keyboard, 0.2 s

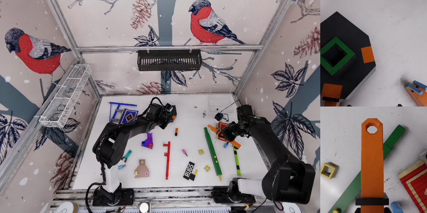R 341 729 410, -30 91 30, 75 2 66, 18. L 37 773 545, 52 66 54, 71 0 -70, 35. Camera 876, -1 76 65, 100 1 0

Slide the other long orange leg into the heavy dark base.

R> a17 f9 w15 q2 x18
